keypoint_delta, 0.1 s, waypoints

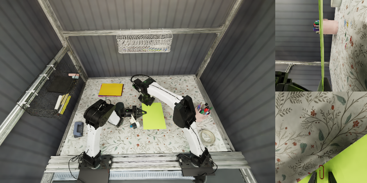R 49 712 442, 9 99 14, 80 2 -59, 18. L 30 720 368, 100 3 1, -3 100 -6, 0. Camera 821, -2 79 62, 100 3 0

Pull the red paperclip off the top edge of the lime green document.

R499508501505501494498500498 L500498500501493502500502500
